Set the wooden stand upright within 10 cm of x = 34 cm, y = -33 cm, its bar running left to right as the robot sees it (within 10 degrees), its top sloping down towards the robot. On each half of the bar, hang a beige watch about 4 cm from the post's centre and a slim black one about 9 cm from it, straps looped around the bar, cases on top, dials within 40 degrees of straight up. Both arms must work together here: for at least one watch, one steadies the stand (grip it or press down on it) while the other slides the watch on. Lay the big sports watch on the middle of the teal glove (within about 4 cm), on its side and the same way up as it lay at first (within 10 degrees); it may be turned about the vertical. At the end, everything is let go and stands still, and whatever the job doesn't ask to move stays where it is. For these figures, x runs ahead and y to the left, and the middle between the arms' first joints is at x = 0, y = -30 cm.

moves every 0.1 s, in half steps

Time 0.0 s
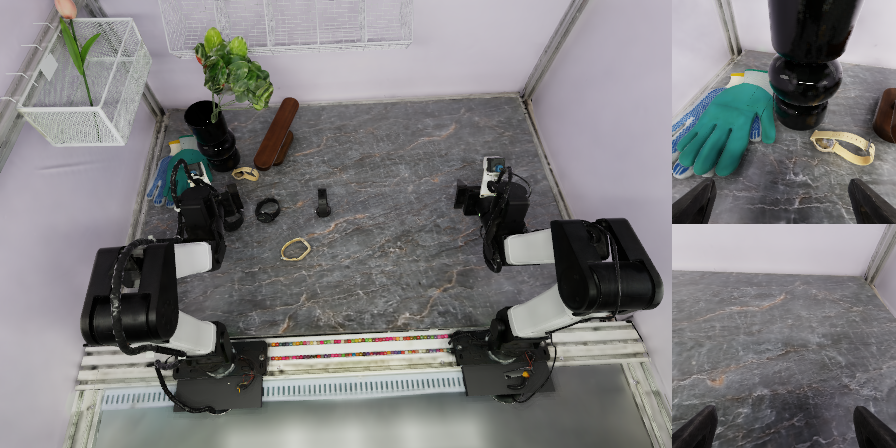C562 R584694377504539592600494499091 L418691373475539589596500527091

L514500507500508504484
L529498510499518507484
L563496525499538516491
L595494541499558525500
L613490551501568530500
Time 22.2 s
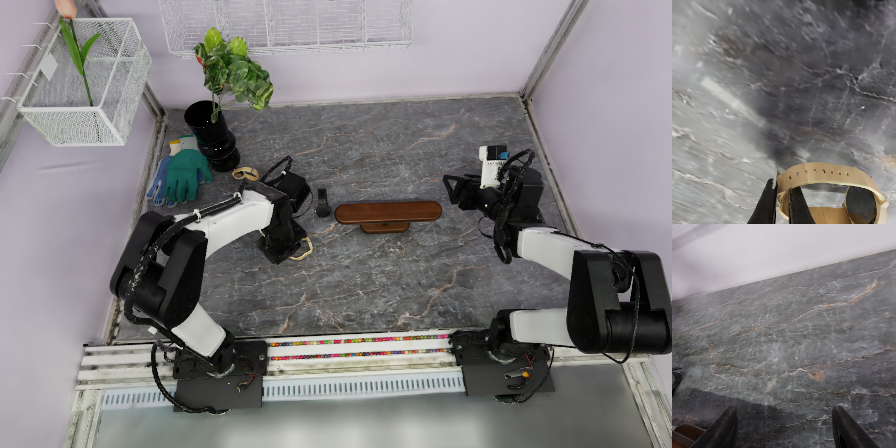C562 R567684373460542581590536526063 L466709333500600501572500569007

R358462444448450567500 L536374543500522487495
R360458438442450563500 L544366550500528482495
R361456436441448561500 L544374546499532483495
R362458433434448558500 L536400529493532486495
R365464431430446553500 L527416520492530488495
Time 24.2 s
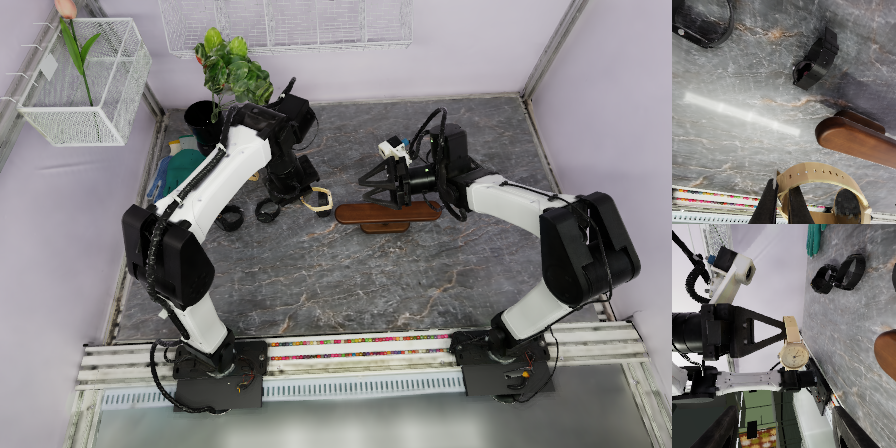C562 R510664352402520491519598503063 L479673350517598505587483547006

R496496495
hold
hold
hold
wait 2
R492508497500504500500
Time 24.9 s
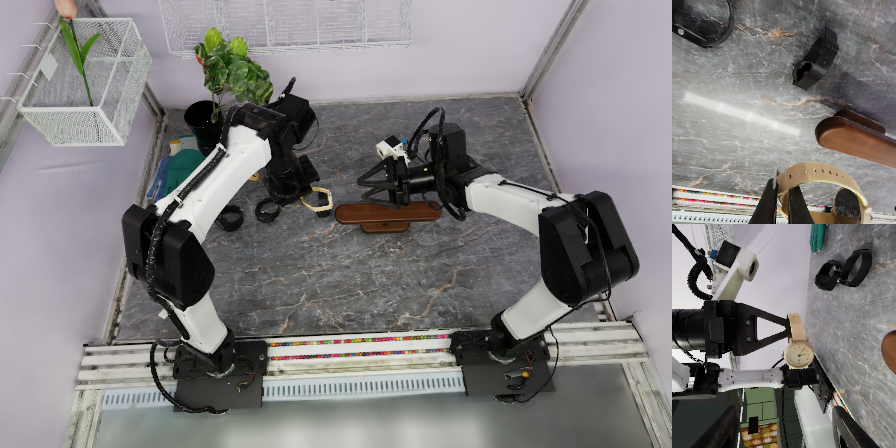C562 R509664352402519490518598503063 L479673350517598505587483547006

R483512497501506502500
R462526494500514504500
R446540494500520504500
R438540501500522504500
R439524511503524505500
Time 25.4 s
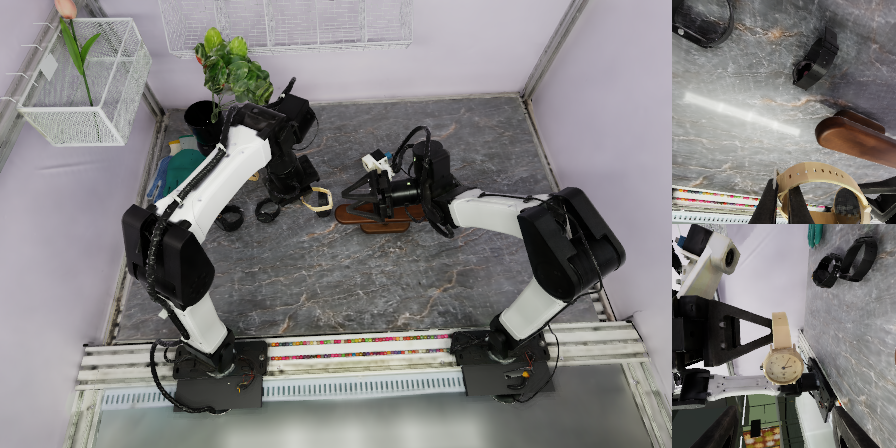C562 R500670348402517491517598501063 L479673350517598505587483547006

R450506521505522506500
R461500521504518505500
R475500521504516503500
R481498520504514503500
R489492519504512503500
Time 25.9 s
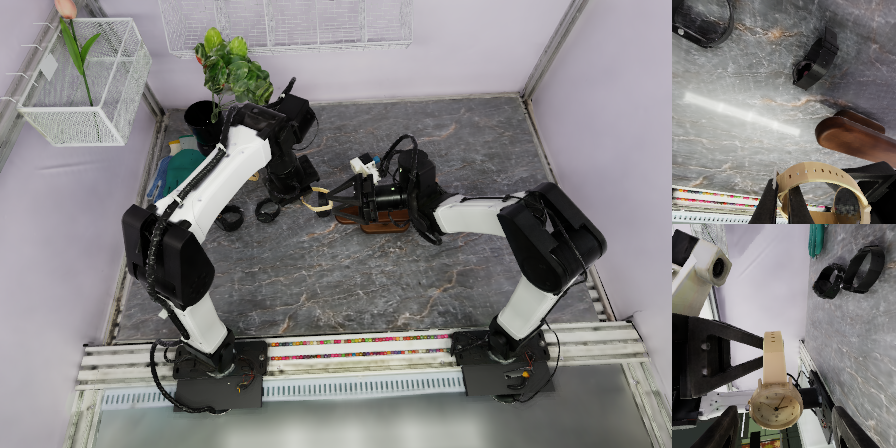C562 R493672348401517496516599501063 L479673350517598505587483547006

R493492517504510503500
R496492515504508503500
R498492514504508503500
R497492512504506503500
R499494512504506503500
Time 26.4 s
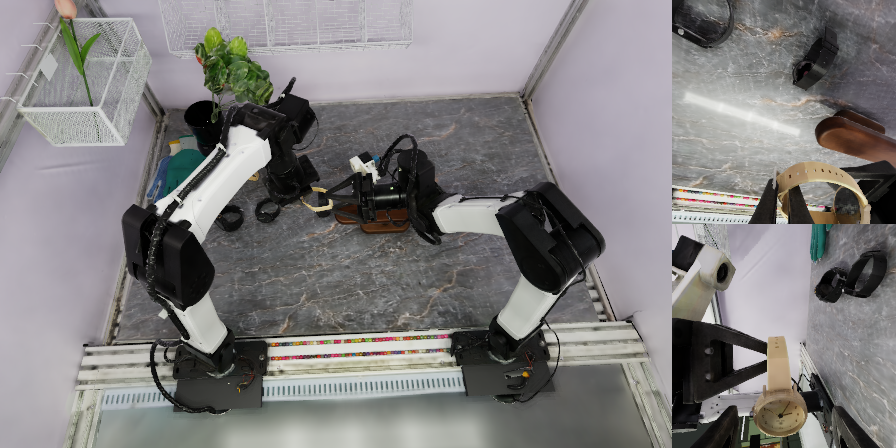C562 R492671349401516498516599501063 L479673350517598505587483547006

R498496510503506501500
R499496507
R500498504
hold
hold
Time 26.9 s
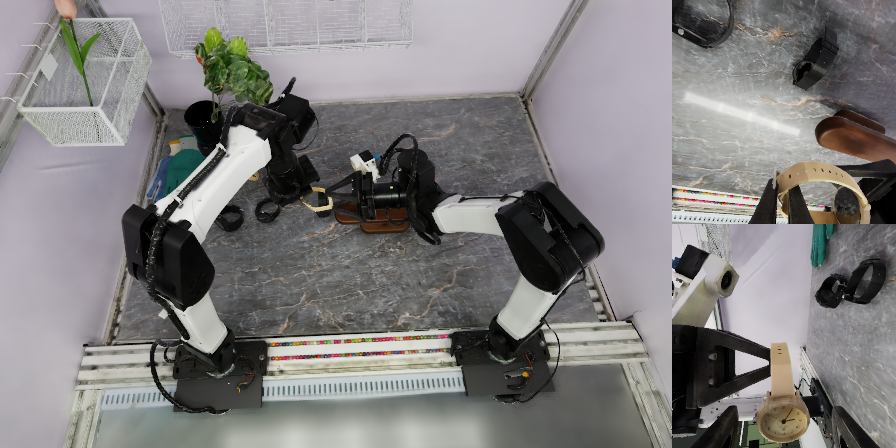C562 R492671350401515500515599502063 L479673350517598505587483547006

hold
hold
R501498497500498500465
R501498497500500500465
R500500500500500500481
hold
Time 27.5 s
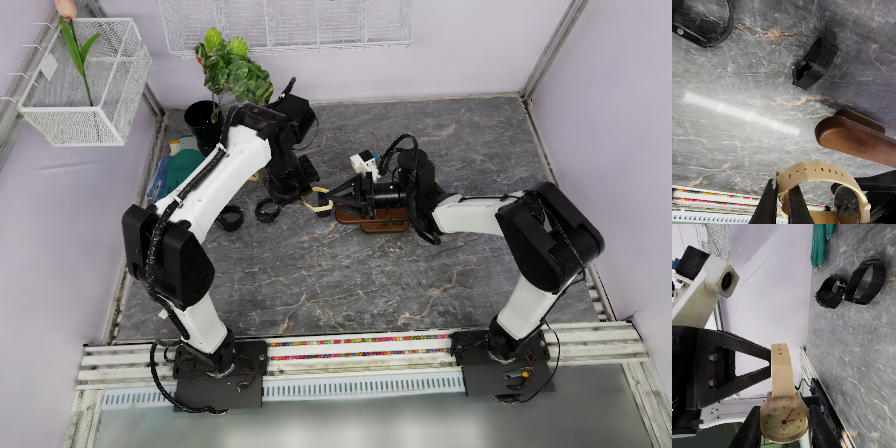C562 R492671351401515500515599501032 L479673350517598504587483547006

hold
hold
R500500500500500500506
hold
hold
hold
L500500500500500500535
L500500500500500500535
L500500500500500500524
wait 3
L497486499
L495472498
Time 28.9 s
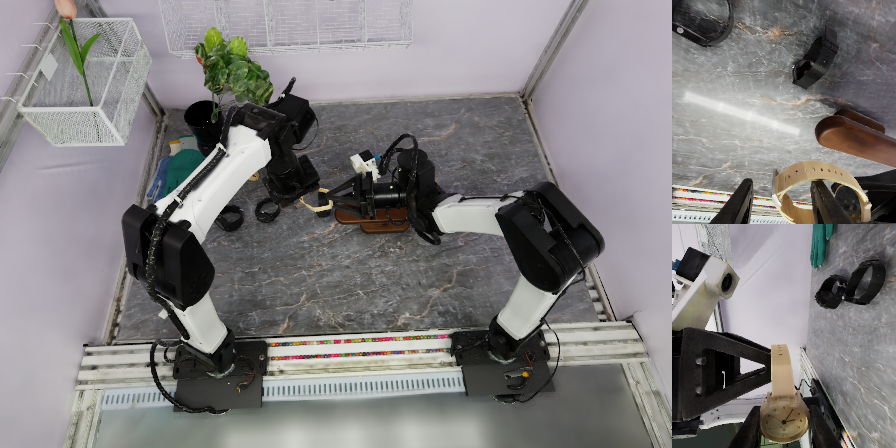C562 R492671351401516501516599501032 L479673350517598504587483547039

L483444501502498504500
L475422508504494505500
R494506501501502493500 L438456523513480518500
R486514502501506488500 L404506535518464533500
R469532506503512470500 L379552544521452545500
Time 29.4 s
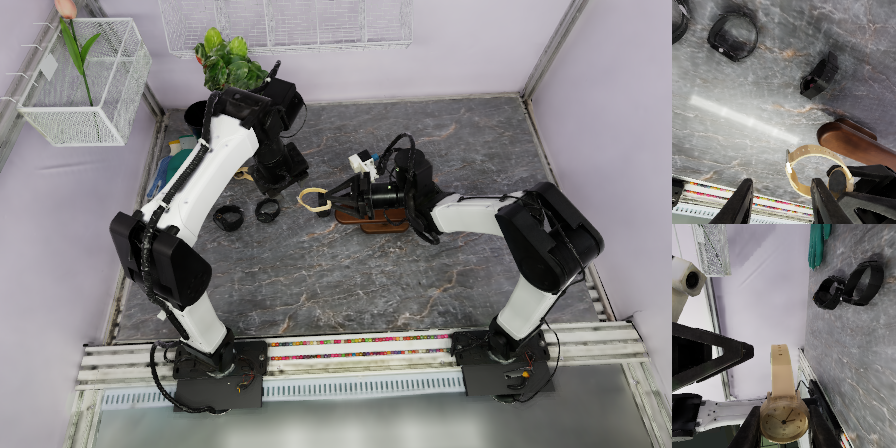C562 R490671351402518502518598502032 L471666352509599509583488554039

R461550505504516454500 L374558560531446547500
R457562507508518437500 L374550575543444548500
R464574508507518426500 L375544586549444547500
R477586507507518417500 L375542586552444548500
R489600505504518410500 L373540587554444549500
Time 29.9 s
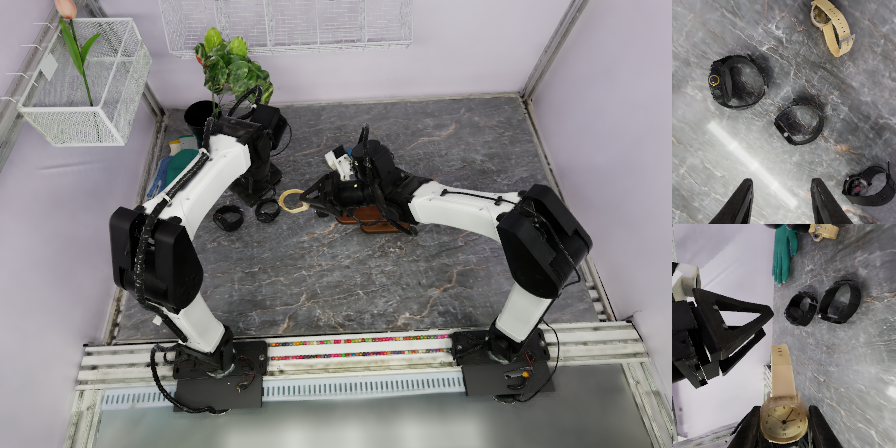C562 R477674352412547512548587509032 L448681360475595521564500577039

R506610499500516402500 L373538582556444549500
R520606495501516400500 L376538579555444547500
R535588494504514401500 L386538572550450545500
R548572493506514402500 L396538565546454540500
R556564491512516399500 L414528552540462537500
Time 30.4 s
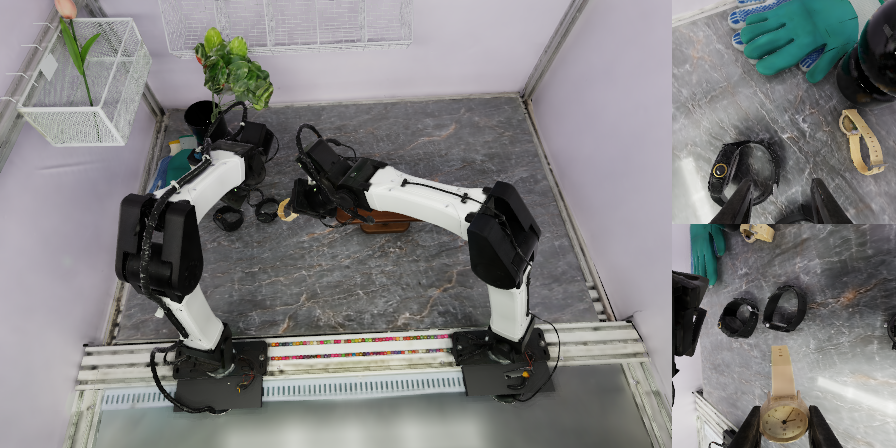C562 R472682352445581521584554509032 L427691370446579530539493592039

R564560490515516396500 L426518544537468531500
R574558487516516399500 L445506533530476526500
R585556488515516406500 L457502525523480520500
R596548492510514424500 L470500516516486515500
R595536499507512441500 L478500510510490513500
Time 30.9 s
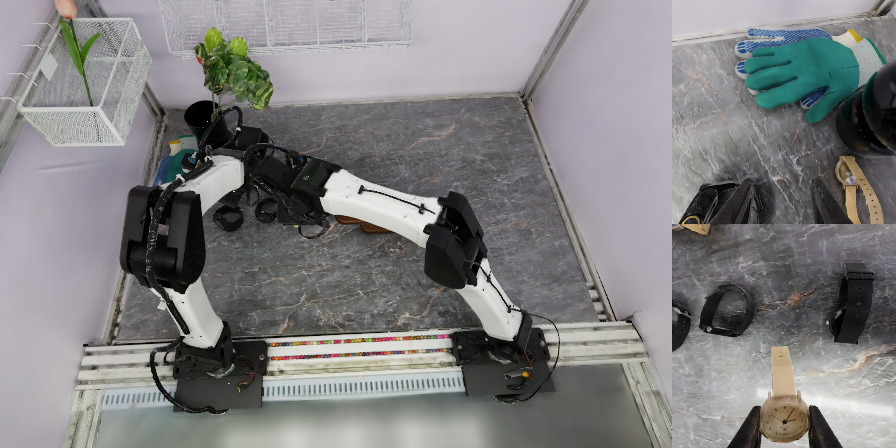C562 R475687350486593533599512509032 L420693374436569533530484594039

R589524502503510461500 L481502507505494511500
R579516502502508472500 L484502503502494510500
R567516501499506480500 L483504501502494510500
R555500500500506487500 L485504501502496510500
R538482506504506494500 L487504502502496508500
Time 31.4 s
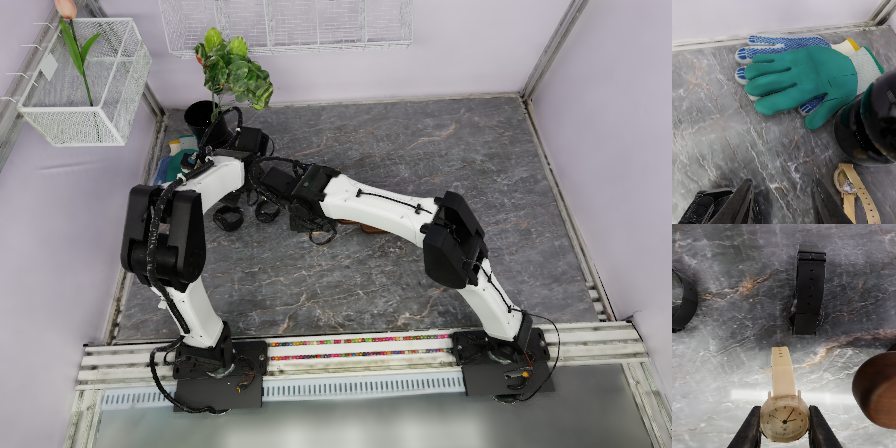C562 R483693349498595533600499508032 L419693375433567533529483594039

R532476507505504496500 L492502502
R529482506505504496500 L495500503
R530488503504504494500
R532490502503504492500
R530490503503504492500
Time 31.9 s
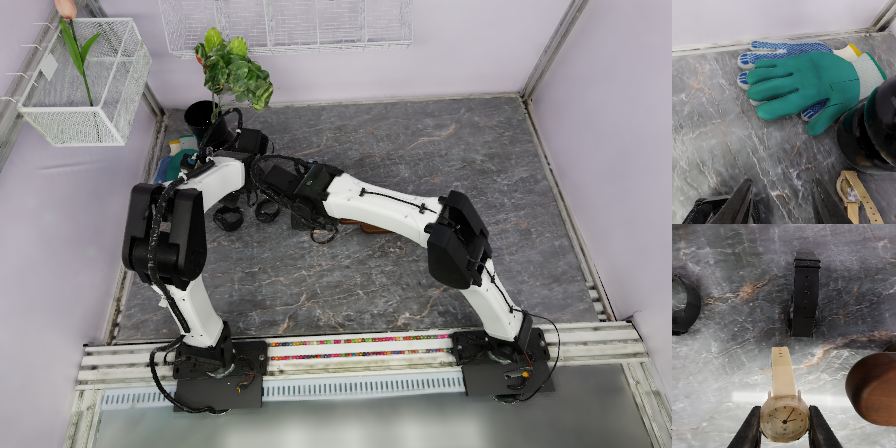C562 R483692350498594534600500507032 L418694375431565532528483594039

R526488503501504493500
R521492501500504496500
R515498499
R508502498
R503504496
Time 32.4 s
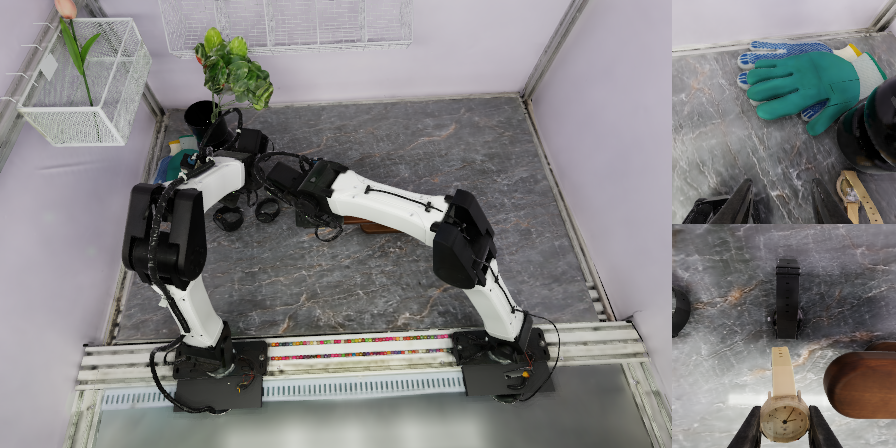C562 R487690350500594535600498506032 L418694375431565532528483594039

hold
hold
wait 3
R504500505
R509500509
R516500510
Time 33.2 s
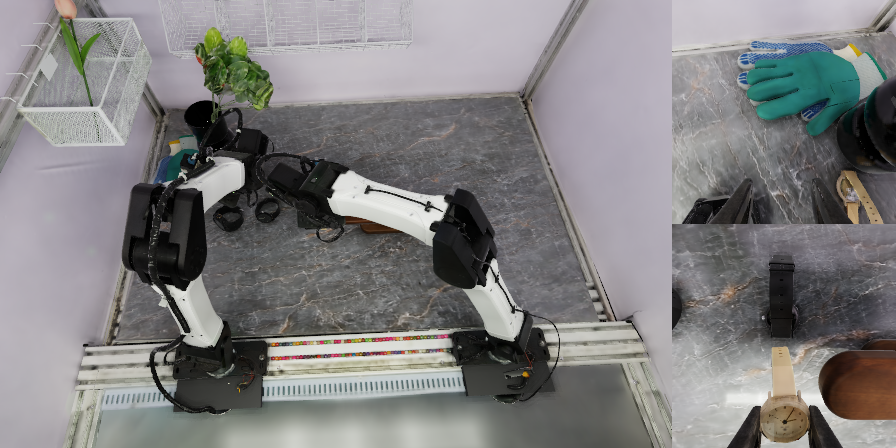C562 R488691350502594534600496505032 L418694375431565532528483594039

R519496513
R516492510
R506490508
R496492506
R493496503
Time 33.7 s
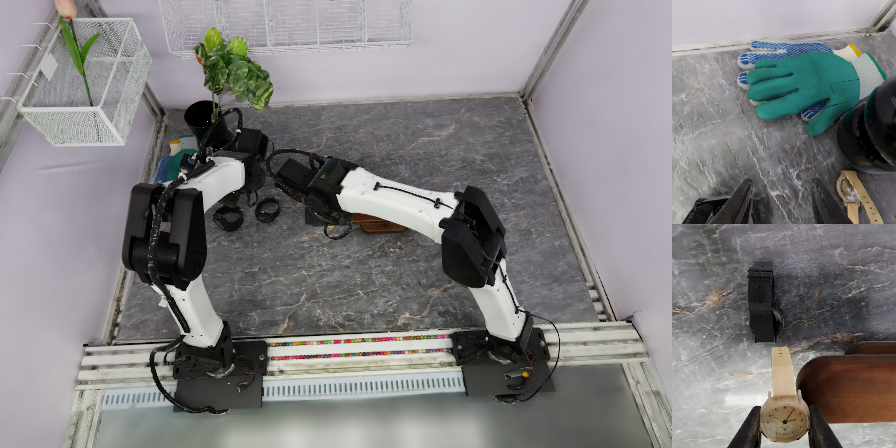C562 R492690352502594535600496503032 L418694375431565532528483594039

R492498502
R494498501
R494498501
R496498500
hold
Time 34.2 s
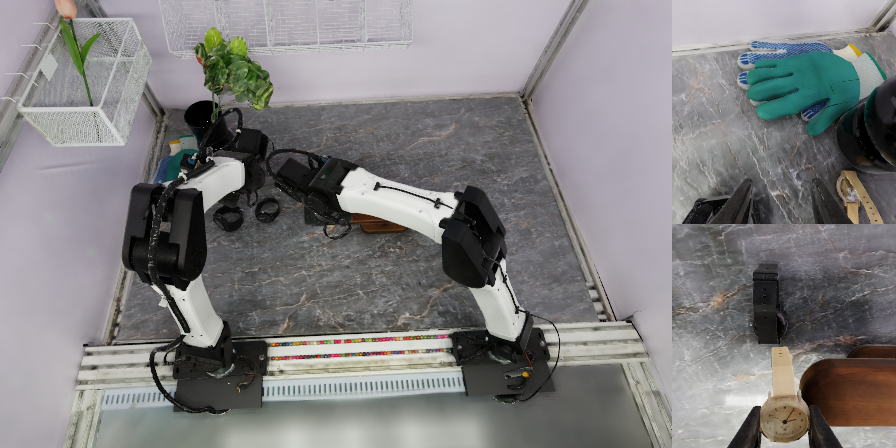C562 R491690352501594535600497505032 L418694375431565532528483594039

hold
hold
hold
hold
hold
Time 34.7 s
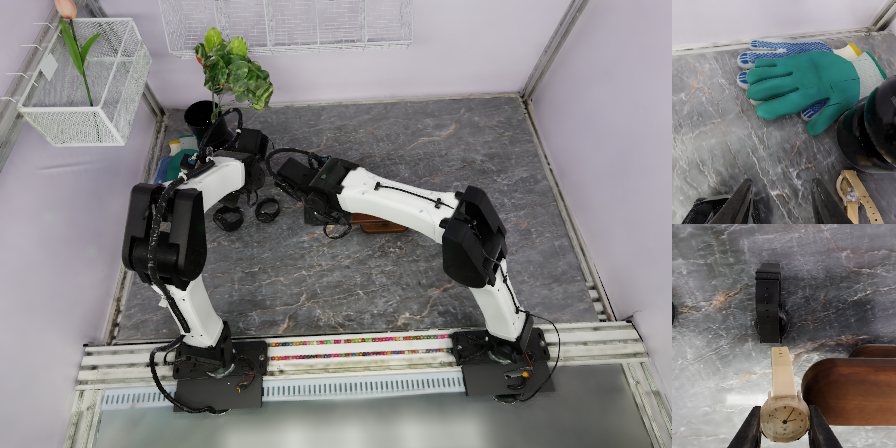C562 R491690352500594535600498505032 L418694375432565532528483594039

R504500500 L507496488496508502517
R507502501 L515494475494514505517
R513500500 L532490442485534511510
R517498503 L545486419481550516500
R519498502 L556480409481562520500
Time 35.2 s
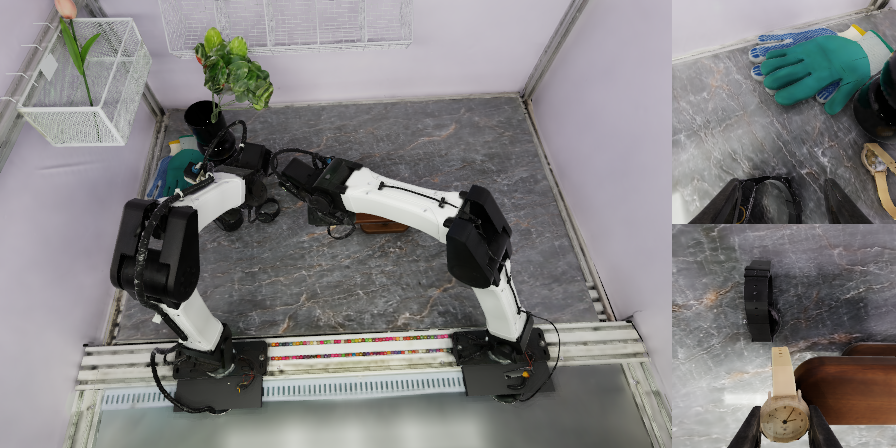C562 R494690352501594534600497505032 L422694364434566537543493590056

R520498504 L557478415482568522500
R520498504 L550484428486564522500
R519500502 L542490436488558521500
R520500504 L532494451492548520500
R524502504 L528496460493540517500
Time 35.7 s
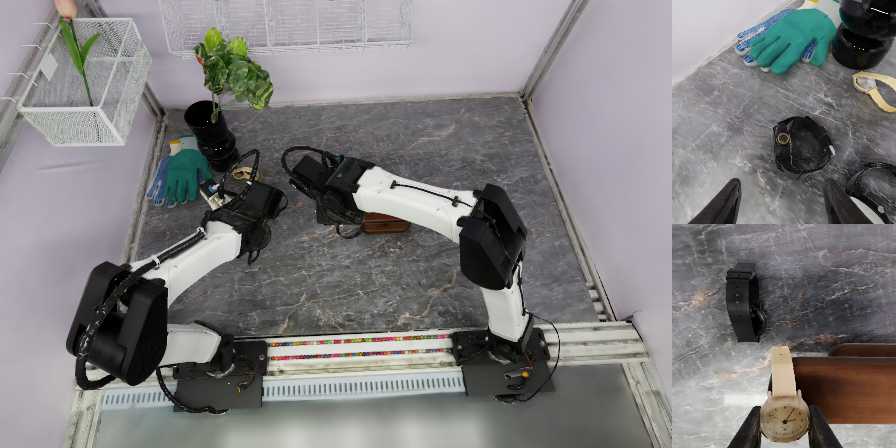C562 R498690352500594535600498505032 L431691349444563554573506568056

R530502503 L518498474495530513500
R532502502 L514500482499522512500
R532502502 L506502490500514509500
R533502504 L505502497503508505500
R535502503 L503500501504504503500
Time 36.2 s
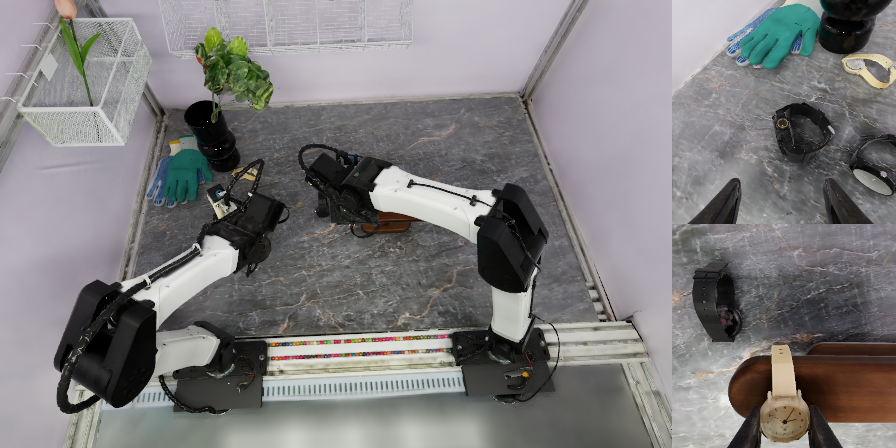C562 R506689352501594534600498504032 L433691346448563558579511560056

R536502505
R533500504
R531502505
R529502504
R526504503
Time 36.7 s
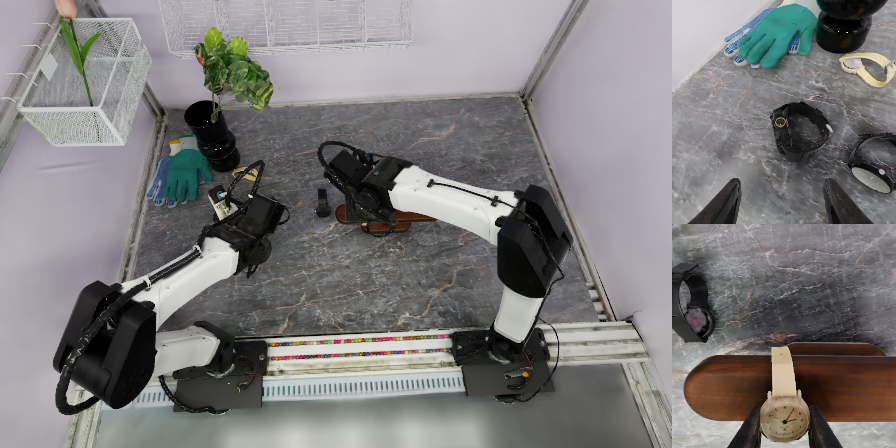C562 R513689353501594534600498504032 L433691346448562559580511559056

R519502502 L500496500
R514502502
R508504503
R505504502
R501504502
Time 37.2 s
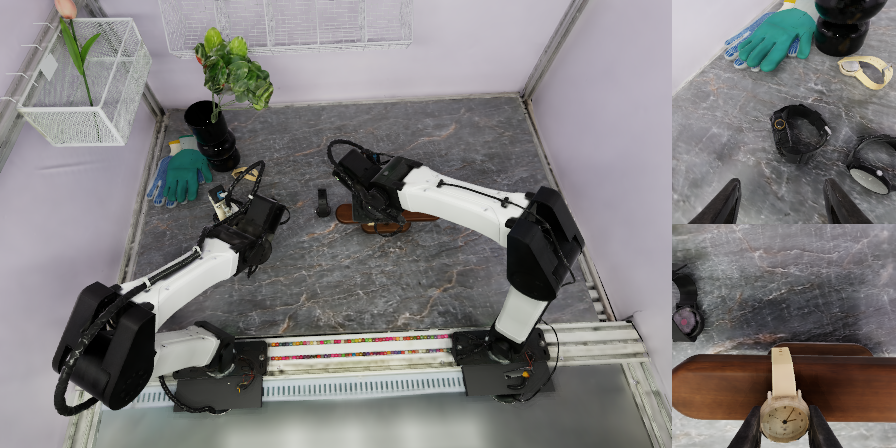C562 R517689353500594535600498505032 L433691346448561560580511559056

R499504503
R499504503
R498504501
R498504501
R498504501
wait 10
L495506509498490501500
L490510516500480500500
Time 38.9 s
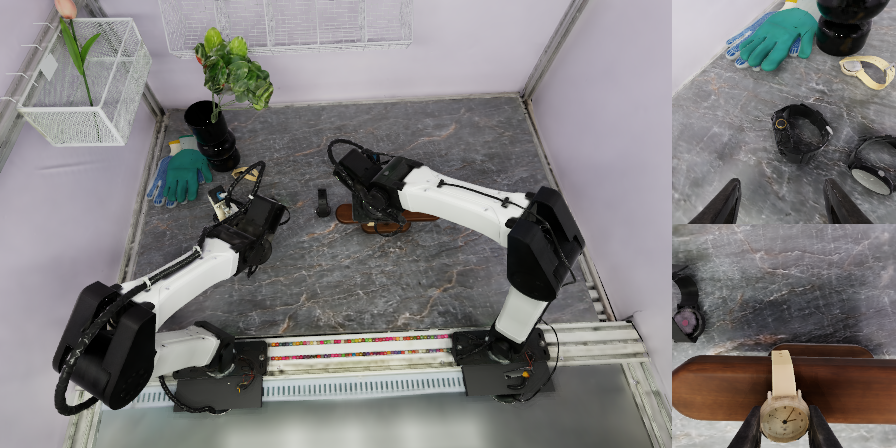C562 R517689353500594535600498505032 L433692346447561558579511560056

L479520534500466500500
L471522551504454500500
L459526559510460498500
L454532557514472496500
L456532547514486496500
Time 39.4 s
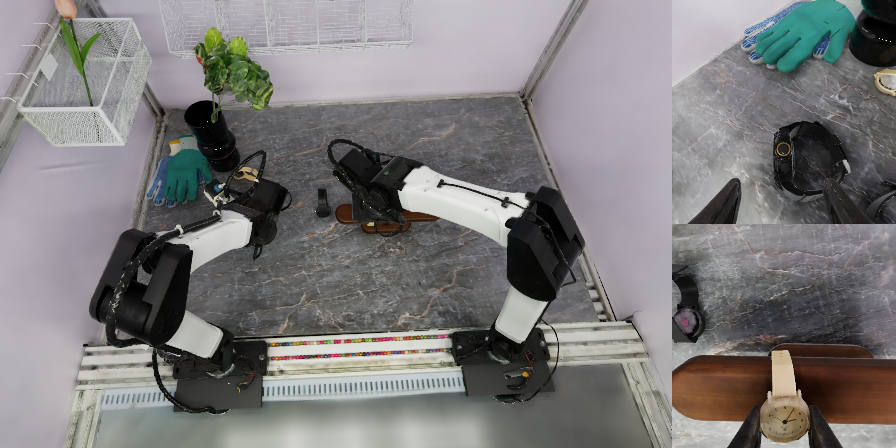C562 R517689353500594535600498505032 L428697352436562546566512574056

L465532548514494498500
L478530533504500500500
L485526520500502500500
L491518513496502500500
L492518506494502501500
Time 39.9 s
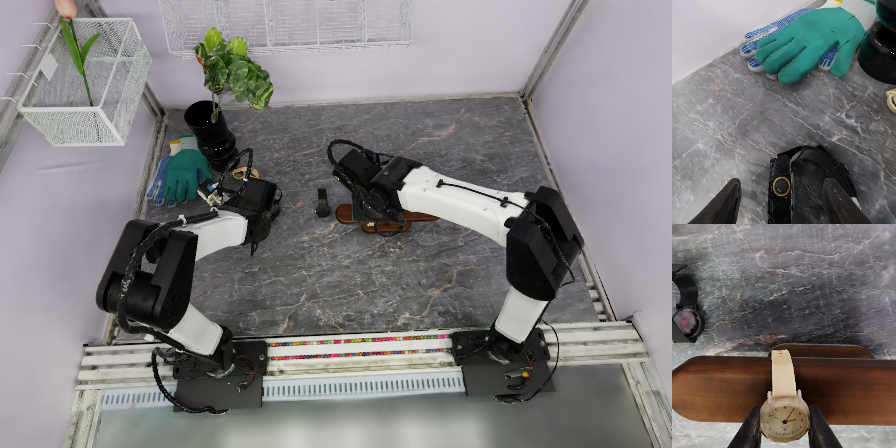C562 R517689353500594535600498505032 L422701357434559546563509577056

L495518503493502499500
L495518503493502499500
L496516502
L497516504
L497516504
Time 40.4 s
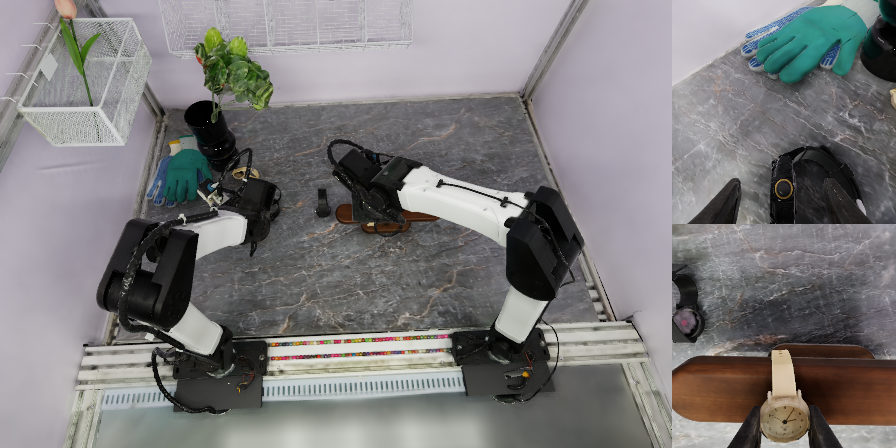C562 R517689353500594535600498505032 L422701357434560546563510577056

L497516504
L499514503
L502508504
L502504504
hold
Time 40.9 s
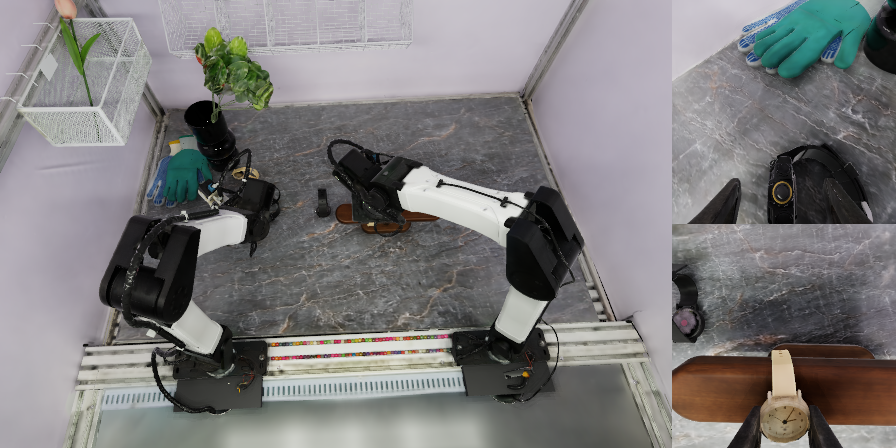C562 R517689353500594535600498505032 L422703357435561545564512576056

hold
hold
hold
R500500500499500498514 L500498500500500500460
R500500500499500498508 L500498500500500500460
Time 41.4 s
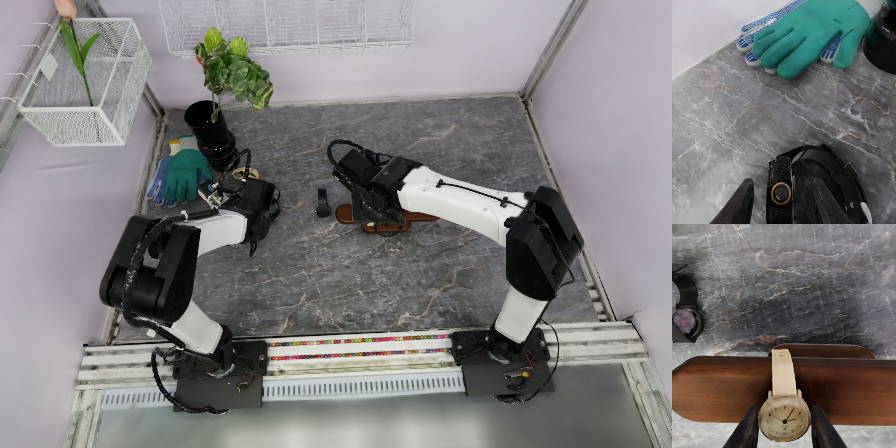C562 R517690353500594534600498505039 L422704357435561545564511576029

L500498500500500500476
R500496500 L500498500501500502494
R501494502 L500498500500500500495
R499494503 L500498500500500500495
R499492503 L500498500500500500505
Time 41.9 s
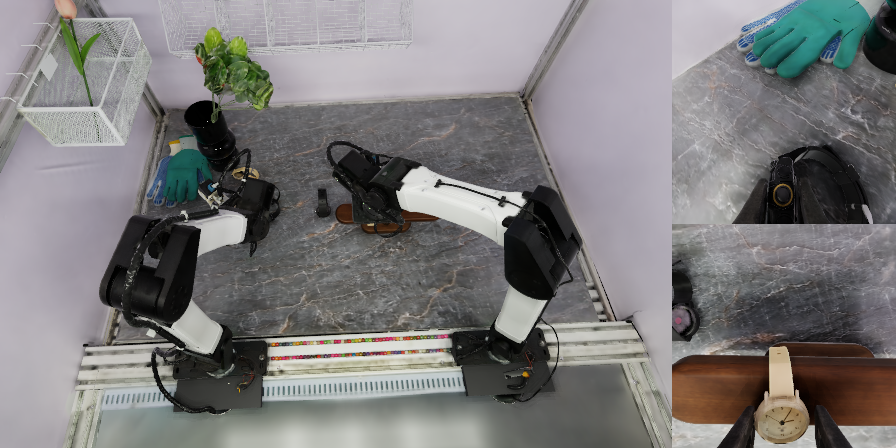C562 R517690353501594534600497505040 L422704357435561545564511576019

R497482499
R497472495
R496456491507496501500 L500488500
R498446486511492499500 L500476500
R488444488527470496500 L492454506
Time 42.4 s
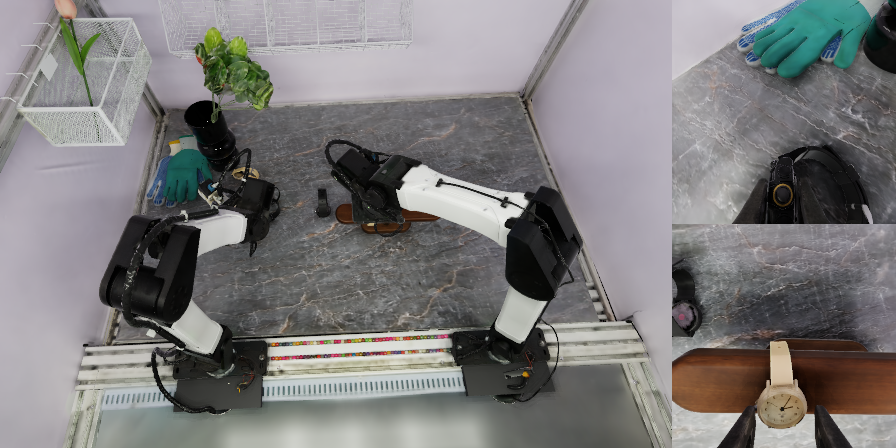C562 R517687352502594534600495508040 L422703357435562544564512576019

R479440497546452494500 L487432515501502497500
R471448505559438490500 L462430545500508491500
R467460514567434483500 L440438570498516487500
R455462521573434481500 L423458585495528489500
R446458526577434481500 L425466598496542491500
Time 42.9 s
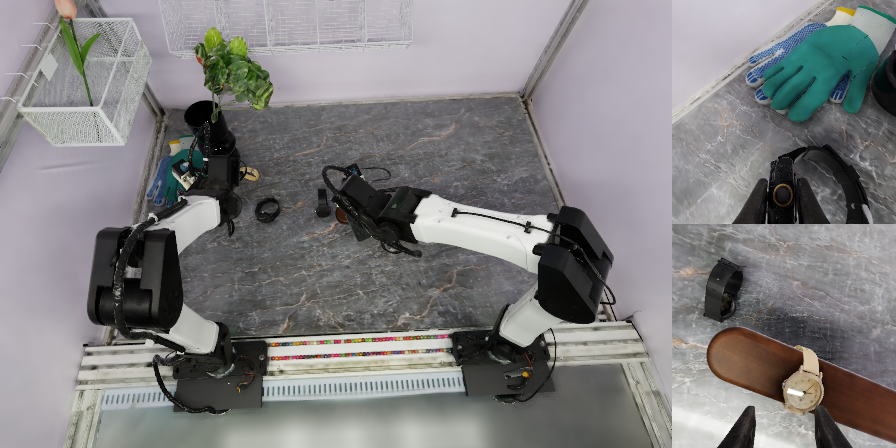C562 R512684349492580559588478542040 L409694364439567543566511575019

R439446525579438480500 L433476611500554496500
R435436522580440482500 L436480621504560500500
R430428516580444482500 L444484624508558503500
R430426511579448480500 L449480626513554505500
R427422506577452481500 L461478623516544506500
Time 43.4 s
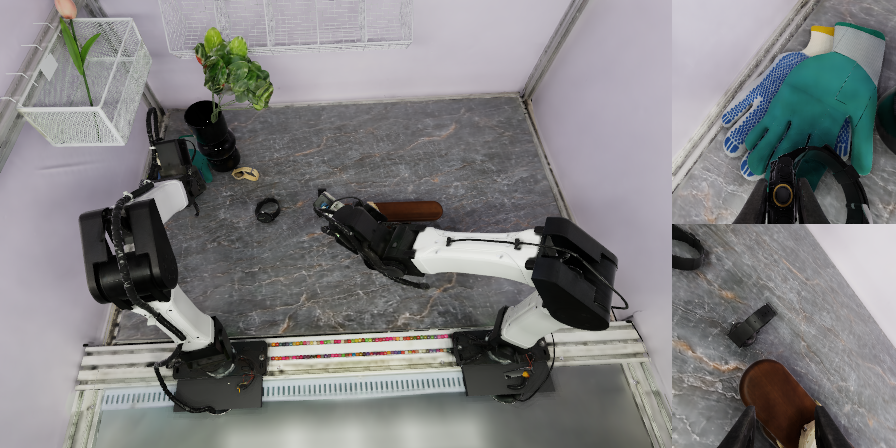C562 R503683350477558578562447558040 L394697378452571552581513557019

R428420501577454481500 L469478617518534505500
R429428496575456480500 L478480603516524506500
R429440491573458476500 L482482593515516504500
R430442489575458476500 L486480578514510502500
R431438484576458477500 L485480567514506502500
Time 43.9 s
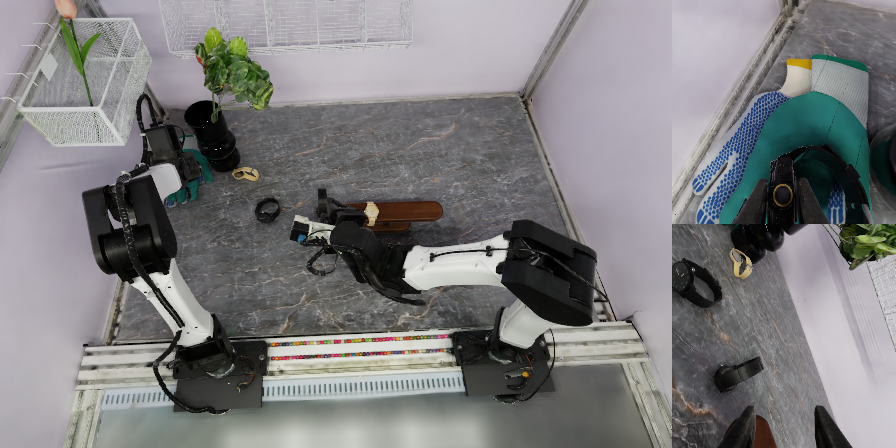C562 R489676349458528586530414542040 L388699394459570559588513546019

R431436482577460481500 L489478552514504502500
R431434475578458483500 L490480540512504501500
R436436473576462488500 L493480532512504501500
R446438470573464490500 L494478529512502501500
R459440469564470496500 L497478526512502501500
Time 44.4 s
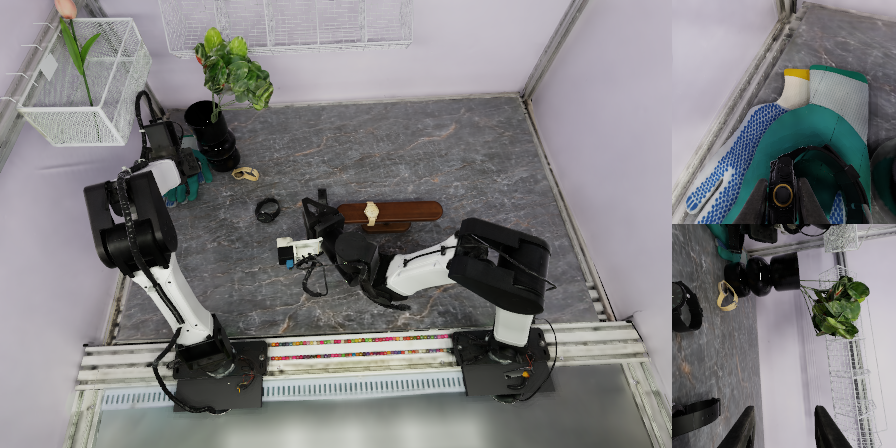C562 R478672347442503581507401509040 L387699397459569560588512546019

R468444471556474498500 L497478526512502501500
R481448474546482503500 L499478525512502501500
R488456479536486505500 L499478525512502501500
R495464485523490507500 L498480523512502501500
R498470487515492508500 L500484518509502500500
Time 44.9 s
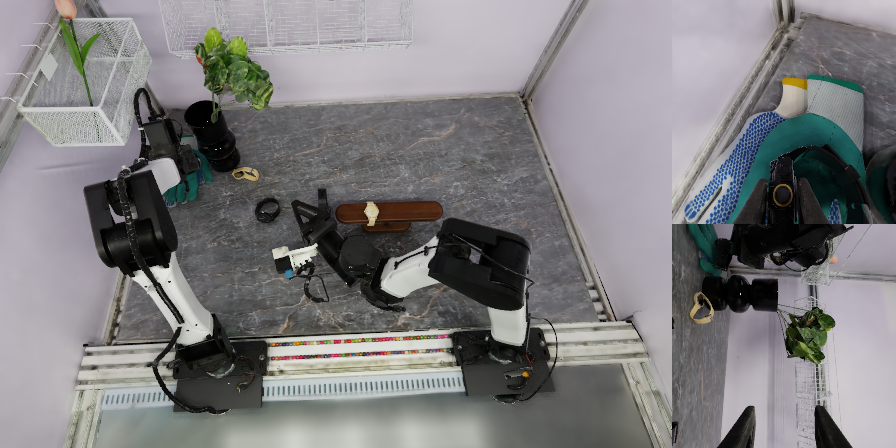C562 R474668345435490575503401489040 L387697399460567562588511545019

R499474489509494509500 L499490512506502499500
R501478488507494510500 L500496504
R502480490506494508500
R503484492504496509500
R502492495503496505500 L498502496
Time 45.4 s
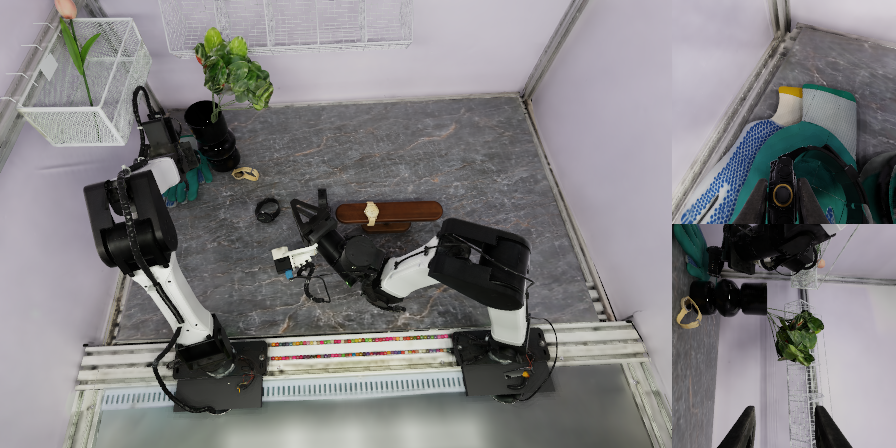C562 R474665344434485573506401485040 L387696401460566564589510545019

R503498496 L498502496
hold
R502506499
R500504500
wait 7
L501508497
L501516497
L501524497
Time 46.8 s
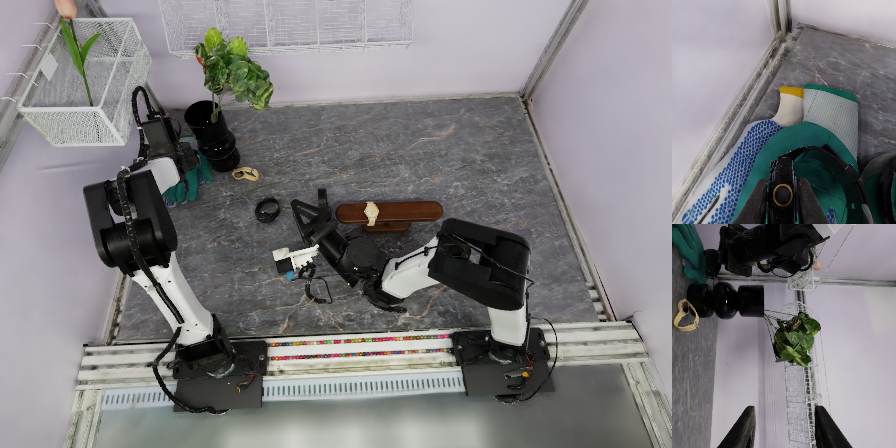C562 R474665343433484572507401485040 L387696401460566564589510545019

L501534497
L501534497
L501528497
L499516498
L500508500
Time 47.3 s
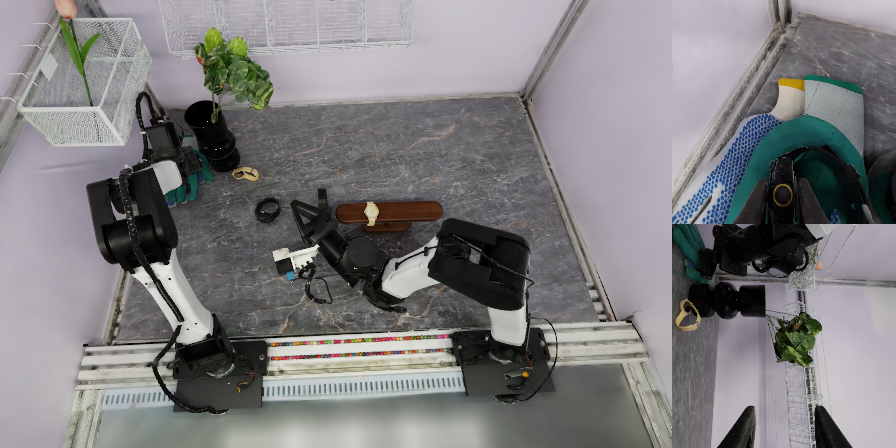C562 R474665343433484572507401485040 L387700401460566564589510545019

L500508500
L501508497
L501510497
L501510497
L501510497
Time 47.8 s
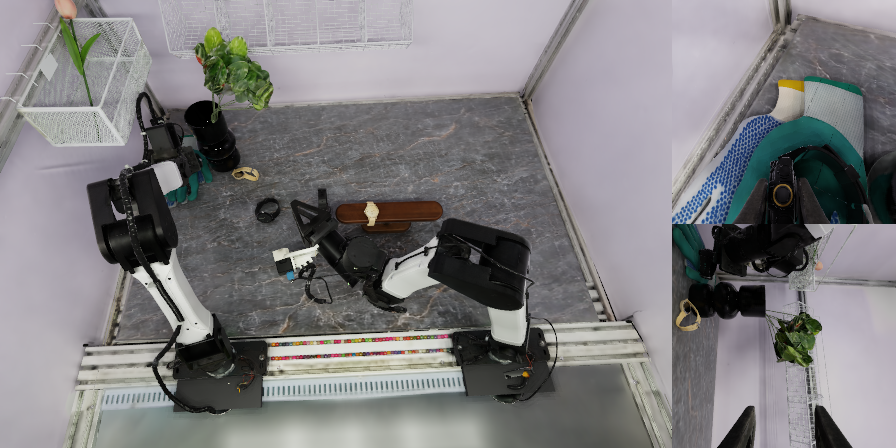C562 R474665343433484572507401485040 L387700401460566564589510545019

L501508497
L501506497
L501504497
hold
hold
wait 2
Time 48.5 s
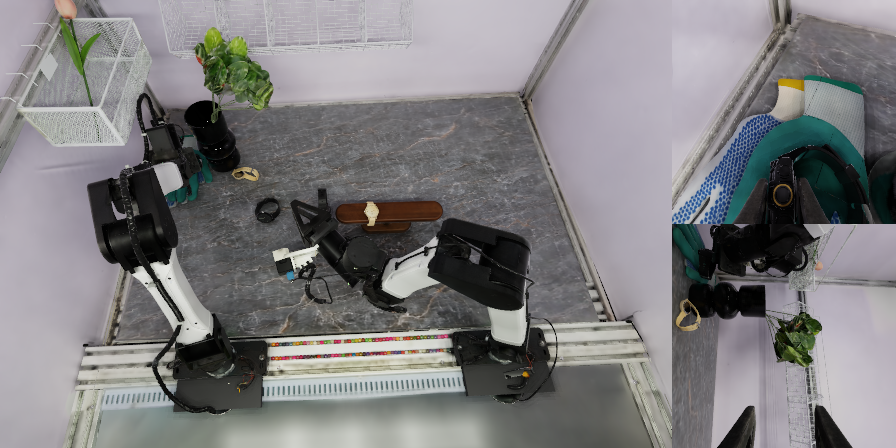C562 R474665343433484572507401485040 L387701401460565564589510545019

L499502498498498501521
L501502497498498501521
L499502498498498501513
L499502498
hold
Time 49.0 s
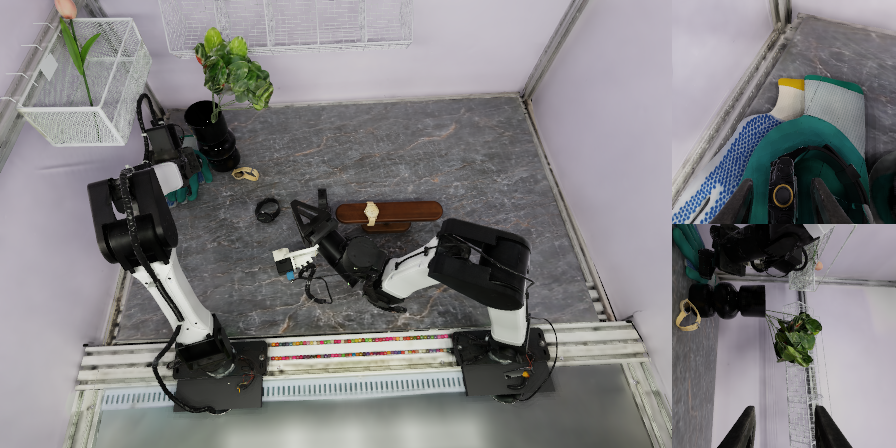C562 R474665343433484572507401485040 L387701400460566564589510545039

hold
hold
hold
L505492496
L506484493
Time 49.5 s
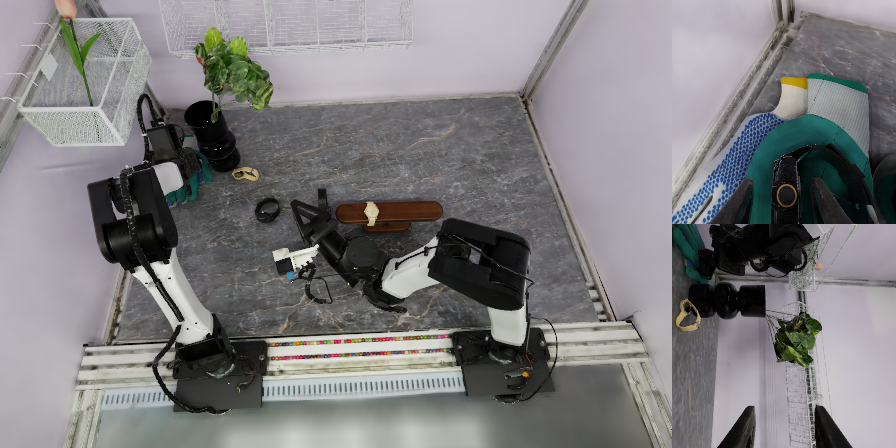C562 R474665343433484572507401485040 L386701400459566563588511546039

L517468470
L525450450
L539438433503512507500
L545422436509526514500
L551426449511550528500
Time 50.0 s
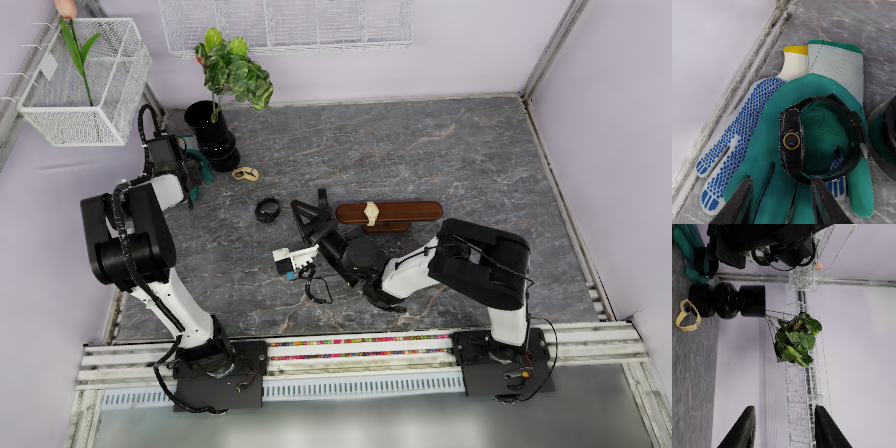C562 R474665343433484572507401485040 L392699387461568562590515541039

L555436467512570539500
L561446489512584549500
L566450504514592558500
L570450517517594563500
L575448522518594567500
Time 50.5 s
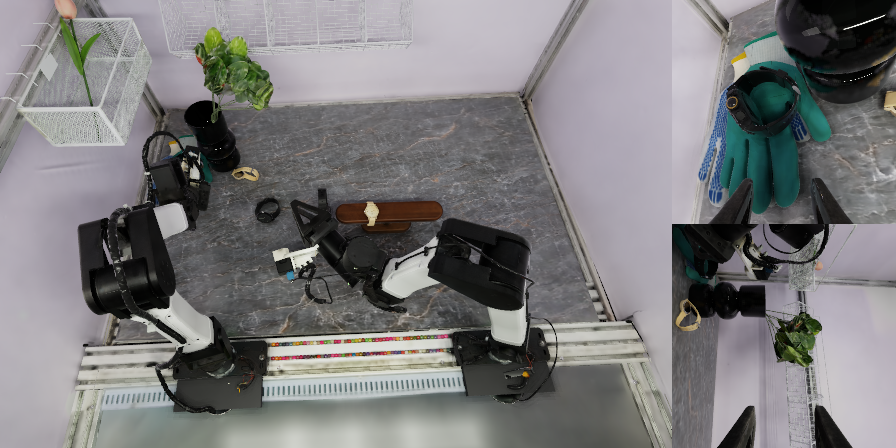C562 R474665343433484572507401485040 L402699379476563574592540495039

L577448523520594570500
L581448521523594571500
L586452519523594571500
L587454516525594572500
L586458514529594570500
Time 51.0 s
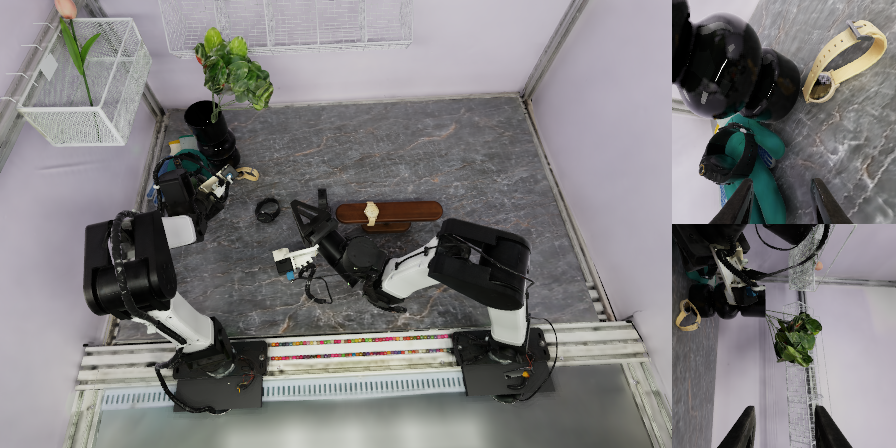C562 R474665343433484572507401485040 L414700380496556583556570455039

L587464512530592568500
L583468511529586561500
L580476511527578558500
L570484507524566546500
L561490502521558539500
